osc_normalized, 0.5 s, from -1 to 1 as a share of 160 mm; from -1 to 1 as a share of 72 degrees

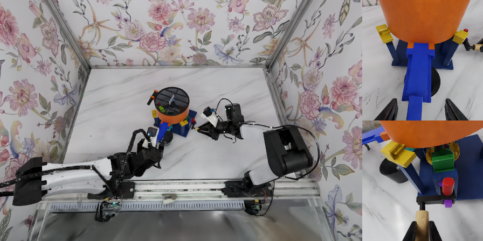R 265 -99 77, 18 85 -50, 89 -36 -28, 14. L 183 100 128, 81 -31 -50, -35 -94 2, 55. Camera -159 4 903, 50 -1 -87, -1 -100 0

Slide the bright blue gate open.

[0.115, -0.049, 0.009, -0.002, 0.016, 0.011, 1.00, 0.000, 0.000, 0.000, 0.000, 0.000, 0.000, -0.17]
